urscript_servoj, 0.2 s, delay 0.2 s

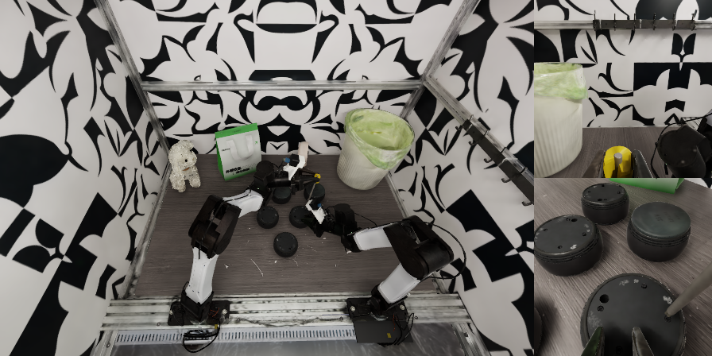R joints 21 97 28 37 -26 -15, 331 -93 56, 54 69 -48, 78 -62 -1, 22. L joints -31 119 79 58 58 -13, 372 -98 278, -3 -99 13, -100 3 -2, 22. Camera -129 98 898, 63 -3 -78, -2 -100 2
servoj([0.3717, 1.6874, 0.4855, 0.6511, -0.4498, -0.2582]) # right
rq_move(197) # right
servoj([-0.5481, 2.0766, 1.3775, 1.0039, 1.0099, -0.2296]) # left
rq_move(196) # left

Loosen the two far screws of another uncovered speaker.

servoj([0.3643, 1.6366, 0.5113, 0.6522, -0.4582, -0.2578]) # right
rq_move(191) # right
servoj([-0.5402, 1.9107, 1.2316, 0.9478, 0.8869, -0.1858]) # left
rq_move(255) # left
